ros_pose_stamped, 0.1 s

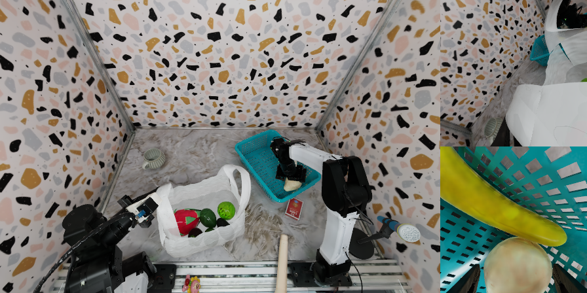R 362 -297 48, -1 -44 -90, -38 -83 41, 79. L 185 235 302, 82 -54 -16, -52 -62 -59, 6. Camera -54 60 794, 64 -2 -77, -1 -100 1
right_pose: {position: {x: 0.3624, y: -0.2970, z: 0.0477}, orientation: {x: 0.956, y: -0.189, z: 0.040, w: 0.223}}
right_gripper: {position: 0.0792}
left_pose: {position: {x: 0.1846, y: 0.2350, z: 0.3023}, orientation: {x: -0.625, y: 0.437, z: -0.646, w: 0.019}}
left_gripper: {position: 0.0062}

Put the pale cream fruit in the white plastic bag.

right_pose: {position: {x: 0.3613, y: -0.2979, z: 0.0400}, orientation: {x: 0.955, y: -0.187, z: 0.036, w: 0.228}}
right_gripper: {position: 0.0802}
left_pose: {position: {x: 0.1847, y: 0.2352, z: 0.3023}, orientation: {x: -0.626, y: 0.437, z: -0.646, w: 0.020}}
left_gripper: {position: 0.0000}
